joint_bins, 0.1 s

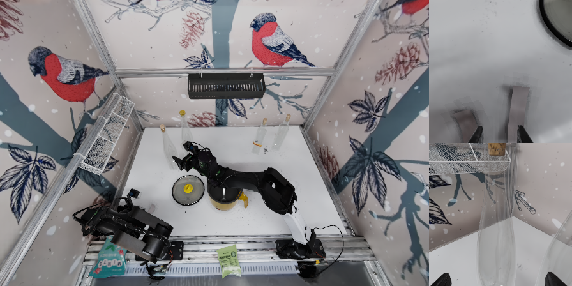R joints 56 128 90 33 6 -1, 380 226 205, 63 77 -7, 77 -63 1, 82. L joints 70 68 33 -54 41 89, 157 411 65, 60 -23 -77, -34 -94 1, 30. Camera -125 70 879, 64 -1 -77, -1 -100 0

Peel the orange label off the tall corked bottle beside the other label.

128 128 128 128 128 128 221 137 128 136 112 128 139 81
